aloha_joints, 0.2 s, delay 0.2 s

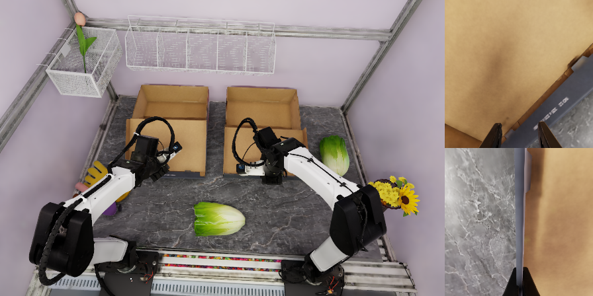R joints 30 95 73 -58 6 -62, 298 -153 111, 20 0 -98, 98 2 20, 5. L joints -12 76 43 -20 -5 41, 335 243 102, 60 -6 -80, -64 -63 -43, 37. Camera -118 4 908, 55 1 -83, 5 -100 2
[-0.211, 1.323, 0.756, -0.356, -0.080, 0.711, 0.40, 0.532, 1.650, 1.269, -1.018, 0.113, -1.082, 0.06]

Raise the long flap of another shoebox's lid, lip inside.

[-0.223, 1.366, 0.813, -0.495, -0.061, 0.942, 0.39, 0.626, 1.456, 1.152, -1.157, 0.088, -0.962, 0.00]
